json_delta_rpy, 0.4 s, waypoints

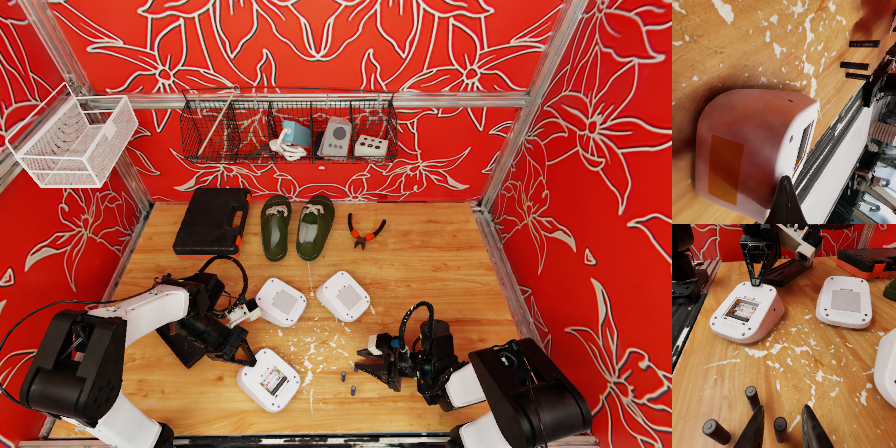R 194 -106 66, 20 93 -30, 98 -21 0, 25. L 192 146 67, -27 -66 -70, -25 -66 71, 0. Camera -110 -45 873, 67 0 -75, 0 -100 0

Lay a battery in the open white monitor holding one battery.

{"right": {"position": {"x": -1.3, "y": 1.0, "z": -30.5}, "rotation": {"roll": 0.2, "pitch": 0.3, "yaw": -0.1}, "grip": 0.27}, "left": {"position": {"x": -1.7, "y": 5.6, "z": -9.5}, "rotation": {"roll": 2.5, "pitch": 0.0, "yaw": -0.6}}}
